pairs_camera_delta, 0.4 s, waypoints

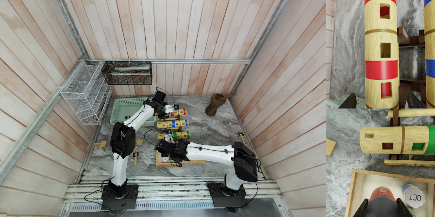R 22 243 820, -20 12 97, 98 -3 20, 34. L 28 26 949, 42 18 89, 9 97 -24, 62. Camera 904, 0 -63 -77

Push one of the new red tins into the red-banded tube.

R: position x=+60 y=-27 z=-17 rotation rx=-4.0 ry=-5.1 rz=+9.7 grip=-12 | L: position x=+8 y=+7 z=+28 rotation rx=-0.9 ry=+0.1 rz=-0.7 grip=+1
